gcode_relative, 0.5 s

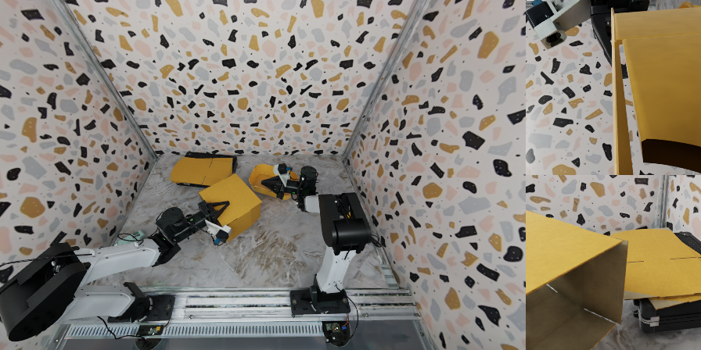R 404 -123 182, 26 96 -6, 96 -26 -4, 0. L 289 23 202, 60 -80 -5, -4 3 -100, 2. Camera -62 -91 791, 64 -3 -77, -3 -100 2

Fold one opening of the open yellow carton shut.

T1 G91 G1 X-0.1 Y2.6 Z1.6 A0.2 B-0.2 C0.0 S0.0
T2 G91 G1 X28.5 Y31.2 Z40.6 A-2.7 B-1.7 C-15.5 S0.0
